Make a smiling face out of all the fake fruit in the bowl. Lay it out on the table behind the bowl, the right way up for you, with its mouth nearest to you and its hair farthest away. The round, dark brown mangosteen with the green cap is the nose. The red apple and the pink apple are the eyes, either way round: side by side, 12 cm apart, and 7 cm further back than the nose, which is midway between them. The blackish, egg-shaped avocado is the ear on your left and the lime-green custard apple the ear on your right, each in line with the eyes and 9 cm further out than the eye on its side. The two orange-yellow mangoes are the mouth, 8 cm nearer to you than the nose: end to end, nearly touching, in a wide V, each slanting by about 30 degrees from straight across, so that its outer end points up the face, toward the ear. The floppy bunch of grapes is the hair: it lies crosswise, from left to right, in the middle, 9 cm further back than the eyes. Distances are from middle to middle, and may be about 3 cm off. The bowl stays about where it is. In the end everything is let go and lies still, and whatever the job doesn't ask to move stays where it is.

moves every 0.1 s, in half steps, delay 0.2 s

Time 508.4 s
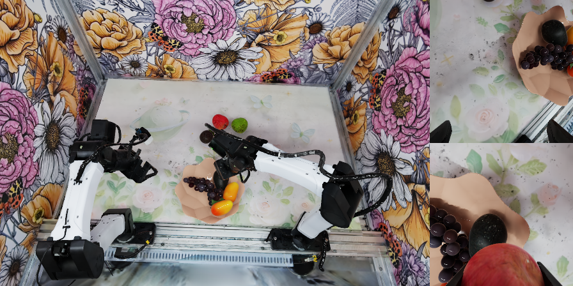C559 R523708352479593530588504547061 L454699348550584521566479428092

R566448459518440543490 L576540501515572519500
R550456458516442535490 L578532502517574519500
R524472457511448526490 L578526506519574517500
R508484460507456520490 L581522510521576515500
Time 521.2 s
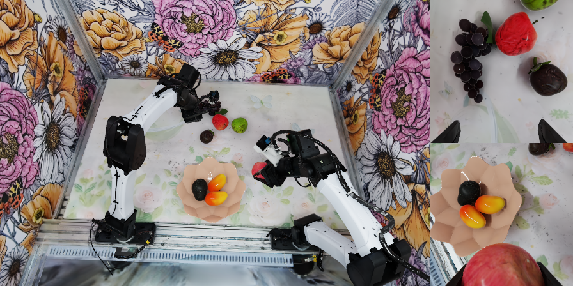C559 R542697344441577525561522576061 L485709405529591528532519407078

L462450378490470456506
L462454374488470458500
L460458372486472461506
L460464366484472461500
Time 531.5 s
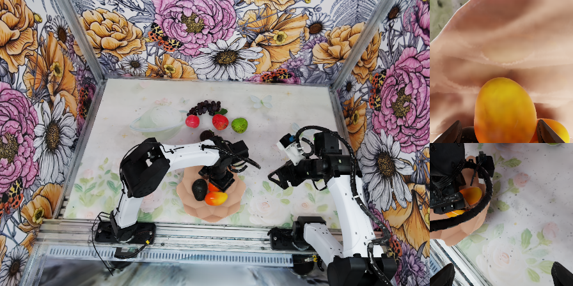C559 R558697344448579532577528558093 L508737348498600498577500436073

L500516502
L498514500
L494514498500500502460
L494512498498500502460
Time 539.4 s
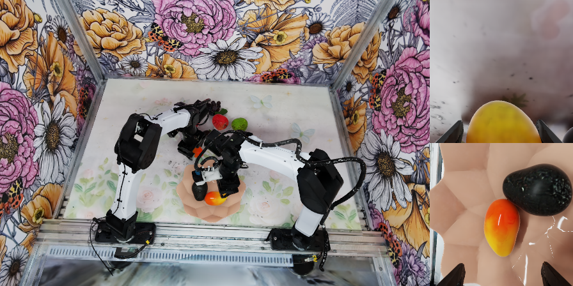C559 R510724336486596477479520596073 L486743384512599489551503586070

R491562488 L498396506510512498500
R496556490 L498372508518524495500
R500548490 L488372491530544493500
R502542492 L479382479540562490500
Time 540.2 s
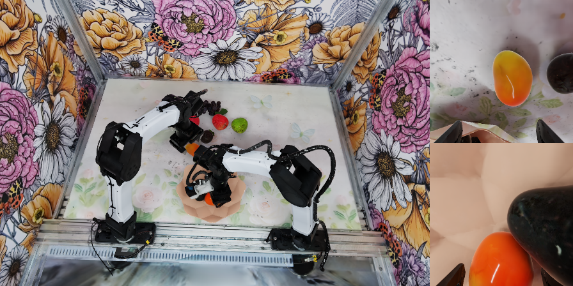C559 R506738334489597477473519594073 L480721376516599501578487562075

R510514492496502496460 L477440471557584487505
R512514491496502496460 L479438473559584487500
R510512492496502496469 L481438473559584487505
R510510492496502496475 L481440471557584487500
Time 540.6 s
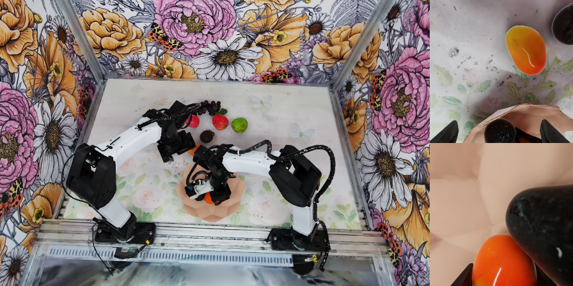C559 R506738334489597477473519594049 L475715367523597512592475529081

R510508492496500496475 L481440471557584487505
R510508492498500496476 L481442469557586485500
R510480492 L482442463557586485505
R510454492 L482442461557588485500
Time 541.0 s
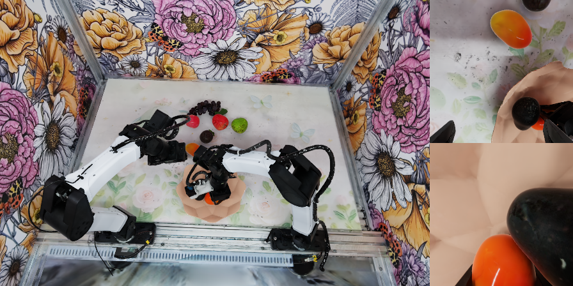C559 R506738334489597477473519594048 L469709359534591522594468487087

R510406492 L486446459553582488505
R506360496 L488452456550578490500
R498372502 L494462462540566492500
R504406498 L499470470534556492500
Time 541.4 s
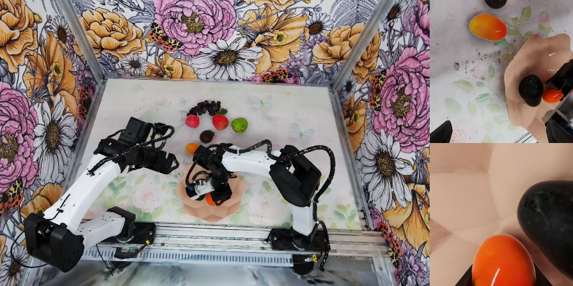C559 R507732333493596475474523594048 L464702353548583527581470449093

R516454491 L505476480526542493500
R514474491 L507480486522532493500
R506476498 L508482494518522493500
R502476500 L508482500516514493500
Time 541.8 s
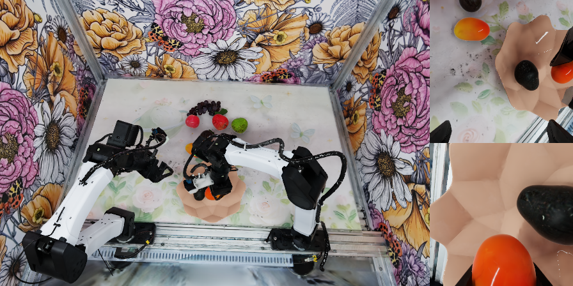C559 R507723333492597475474522594048 L463699348555580524567475431093

R498478502 L508484502514510495500
R494478504502500506490 L508484504514508495500
R494482504502500506490 L508484506514506493500
R496490504 L506486506512506493500
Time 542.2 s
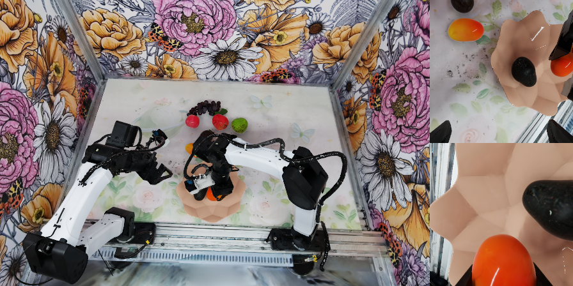C559 R507721333492597475474522594048 L463699348556580523565476428093

L506490508508504496500
L504492510506502498500
L502496510
L502496508
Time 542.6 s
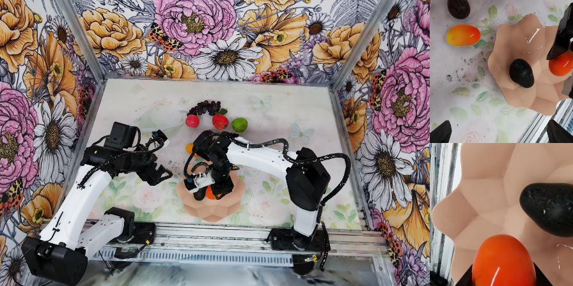C559 R507720333491597476474521594048 L464698348558578524563477425093

L500498504
hold
hold
hold
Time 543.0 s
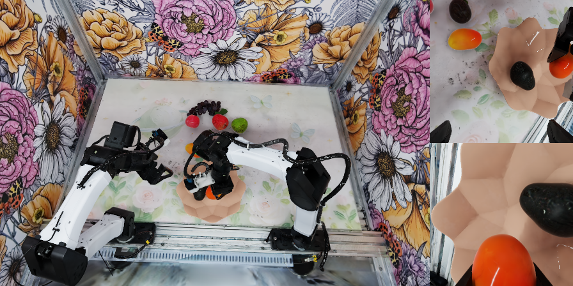C559 R507720333491597476474521594048 L464697348558577525562478425093

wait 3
R499498528502496504490
R503492556504494508490
R504488598507488512490
R510490624508484510490
R514494635508478510490
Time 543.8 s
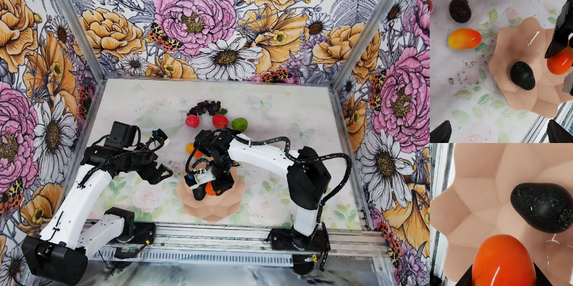C559 R507718341486597479472516594048 L464698348558577525562477425093

R516494637508474510490
R518498635508470510490
R516504633507470512490
R511548604504470510490
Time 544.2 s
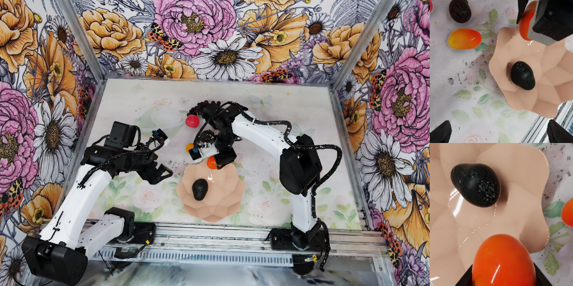C559 R508714370478597487463504593048 L464698348558577525562477425093

R505588576502470510490
R500616534502472508490
R487622515504476510490
R484606503504482510490
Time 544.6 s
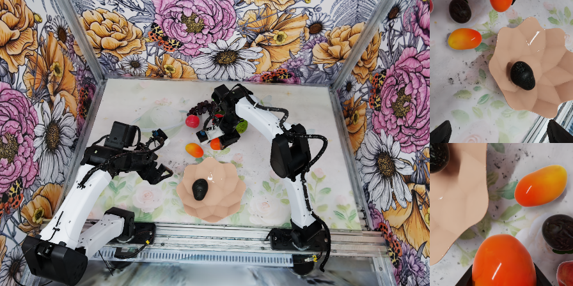C559 R510722383475596487454500589048 L464698348558577525562477425093

R482586507506488510490
R482566509506492508490
R486556505502496506490
R490544500
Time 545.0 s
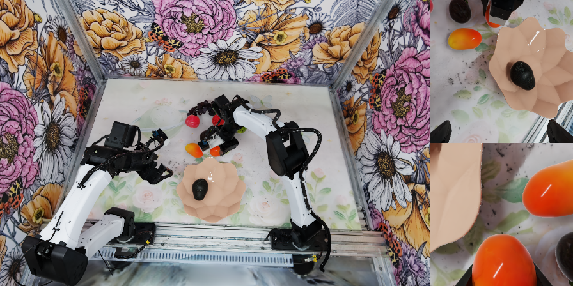C559 R509734383472595488447495585048 L464698348558577525562477425093

R496536494
R500532490
R501530488494500496490
R501528488494500496522
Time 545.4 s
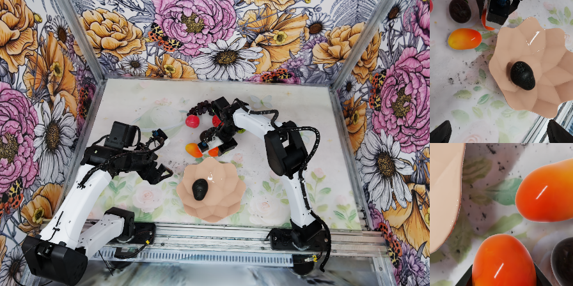C559 R507736384470595490447492584048 L464698348558577525562477425093

R501528488494500496522
R501526488494500496518
R502518490
R500508494
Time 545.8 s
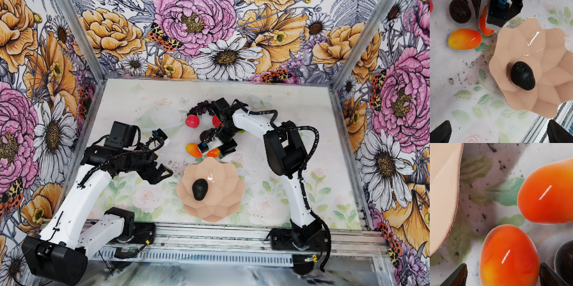C559 R508739383471595488446495584069 L464697348558577525562477425093

hold
hold
hold
R504468502
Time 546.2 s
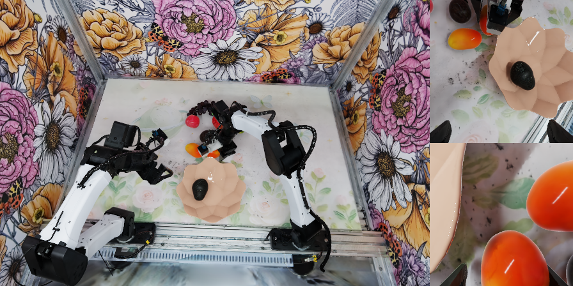C559 R508740383471595487446495584069 L464697348558577525562477425093

R508440502
R516400497498512504500 L516508497496490510500
R522366499498526508500 L532516493493480518500
R545360476495548514500 L556526489489466533500
R566364463493566520500 L564532499490448543500
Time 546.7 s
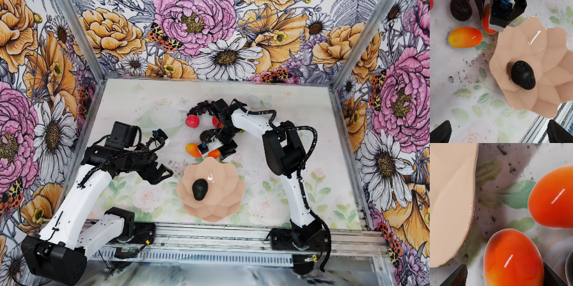C559 R509732381471594485451499587069 L468699345553582522564478426093

R587390442489580523508 L570536509490432552493
R587414440489584525508 L569540519493420556493
R580428446491586526508 L567542517497416558492
R574430453491586526500 L558540507497416560500
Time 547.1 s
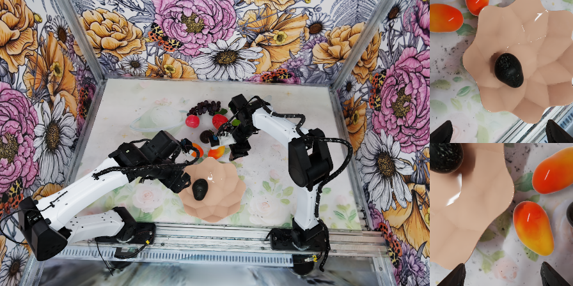C559 R525718369460591491486504599077 L484706341525595519580491440086

R572428457493588528507 L550536498499422558494
R574430455493588528505 L542536490497428558500
R578432450491586526506 L517532487496440552500
R580434448489586527500 L503524484496452548500
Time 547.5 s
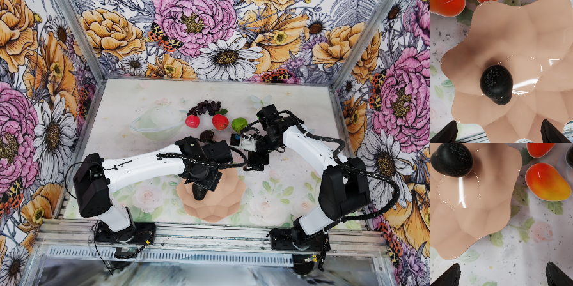C559 R537711359451587504524509597084 L498711341498598518594508466079

R578440448487582525506 L481514485498466540500
R575448441485578525500 L471508485500478534500
R562458447485564521500 L463504486501488528500
R552468452485554519500 L463504488501494524500
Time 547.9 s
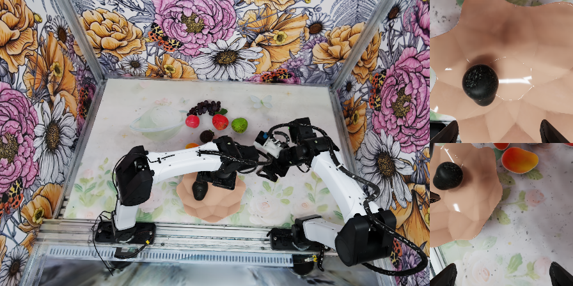C559 R550702351447582523561517578091 L504714341482598512597519484079

R533478466489536515500 L467504489501498520500
R521488475490524510500 L470506491501500520500
R507490486496512506500 L472506493501500518500
R504492494500506504500 L474506493501502518500
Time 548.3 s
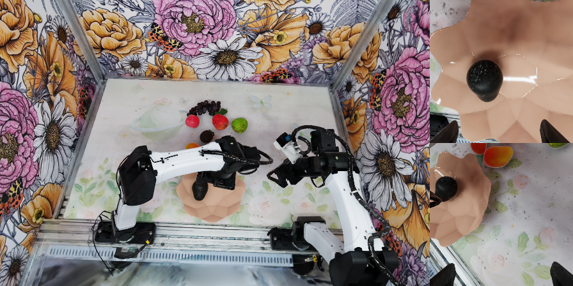C559 R558698345448580531576526560091 L503714340480597511597522487079

R502490500 L478506495501502516500
R502490502 L484504497503502512500
R502490504504502502500 L488502499502500506500
R502490504506502502500 L492500500
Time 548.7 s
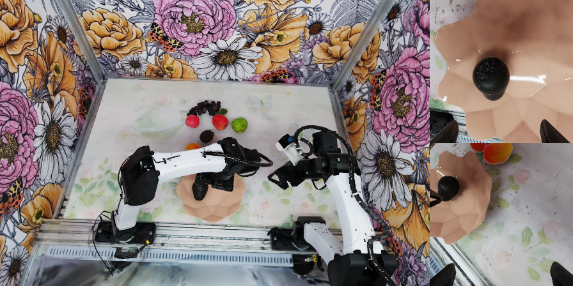C559 R558698344448580529576528558091 L501715339473596512595528487079

R500490504506502502500 L496500500
R500492504 L496502500
R500494504
R500498504
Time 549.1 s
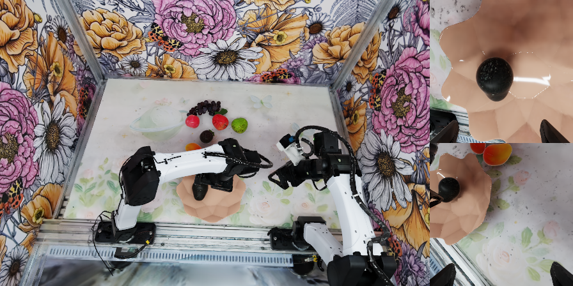C559 R558697344448579531577528558091 L500715340472595512595529487079

R500498504
R500498504
R500498504
R500498504
